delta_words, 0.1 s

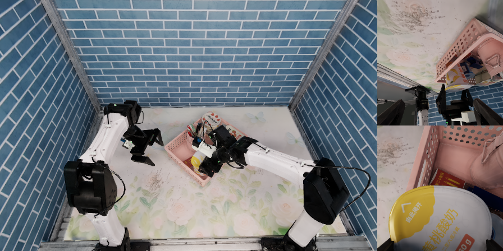R 83 756 428, -42 87 26, 52 -1 86, 84. L -120 681 423, 51 86 -7, 31 -11 95, 89. Camera 874, 1 77 64, 100 -1 0

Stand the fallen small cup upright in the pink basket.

R right 3 down 18 near 2 tipnear 1 close 12 L open 1
